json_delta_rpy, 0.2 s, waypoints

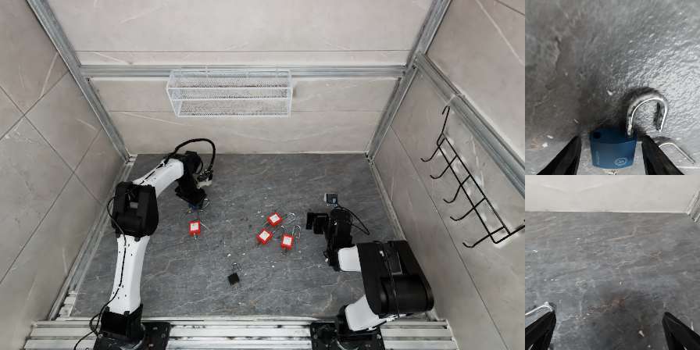R 380 -287 86, 90 2 -43, 2 -100 -1, 95. L 463 213 17, 0 0 -100, -56 -83 0, 58. Camera -120 -65 880, 65 0 -76, 0 -100 0

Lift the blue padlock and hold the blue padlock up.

{"right": {"position": {"x": 0.0, "y": 0.0, "z": 0.1}}, "left": {"position": {"x": 0.4, "y": -1.0, "z": -7.2}, "rotation": {"roll": -0.3, "pitch": 0.1, "yaw": -0.2}, "grip": 0.60}}
